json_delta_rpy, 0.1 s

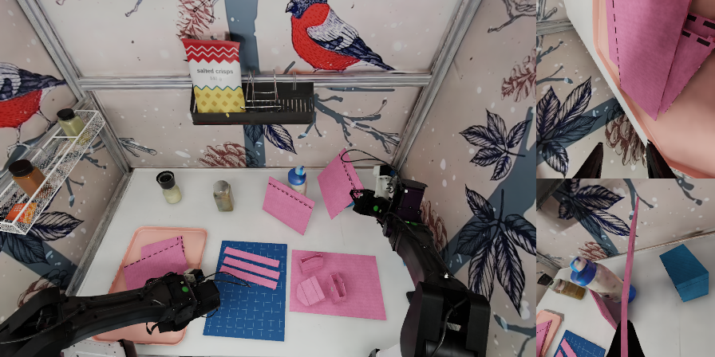R 448 -287 224, 80 47 -39, 23 -82 -52, 2. L 189 279 110, 52 66 -54, -51 -26 -82, 40. Camera -86 -64 875, 67 4 -74, 4 -100 -2

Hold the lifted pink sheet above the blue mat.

{"right": {"position": {"x": -9.9, "y": 1.0, "z": 10.5}, "rotation": {"roll": 2.1, "pitch": 0.2, "yaw": -1.1}, "grip": 0.00}, "left": {"position": {"x": 5.3, "y": -9.5, "z": 5.1}, "rotation": {"roll": -1.8, "pitch": -1.1, "yaw": -3.6}, "grip": 0.58}}
